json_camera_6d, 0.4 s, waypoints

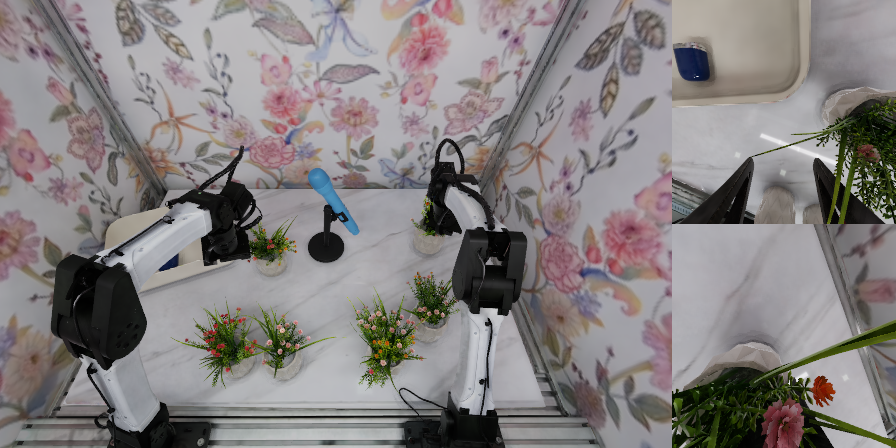R 323 22 903, 30 45 84, 87 24 -43, 11. L -279 90 793, -19 49 85, 94 -16 30, 61. Camera 794, 0 -64 -77
{"right": {"position": [0.323, 0.022, 0.903], "rotation": [0.393, -0.863, 0.316, 0.869, 0.237, -0.434], "gripper": 0.011}, "left": {"position": [-0.279, 0.090, 0.793], "rotation": [-0.282, -0.859, 0.427, 0.940, -0.159, 0.301], "gripper": 0.061}}

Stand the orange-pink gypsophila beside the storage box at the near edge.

{"right": {"position": [0.235, 0.053, 0.846], "rotation": [0.070, -0.950, 0.305, 0.980, 0.008, -0.198], "gripper": 0.000}, "left": {"position": [-0.236, 0.060, 0.836], "rotation": [-0.225, -0.881, 0.415, 0.960, -0.128, 0.250], "gripper": 0.062}}
